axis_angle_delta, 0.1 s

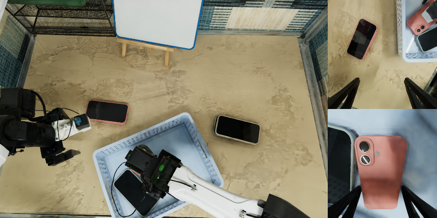R 177 17 17, 5 10 -99, 88 -47 0, 89. L 270 276 126, 15 -29 -94, -93 -37 -4, 93. Camera 150 -4 756, 32 1 -95, 3 -100 -1

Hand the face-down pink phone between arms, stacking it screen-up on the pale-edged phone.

right position: 0.0 -0.3 -0.4; rotation: -0.66 0.69 0.32 0.5; gripper: 8.5
left position: -2.9 1.0 1.6; rotation: -0.64 -0.15 0.75 10.0; gripper: 9.4
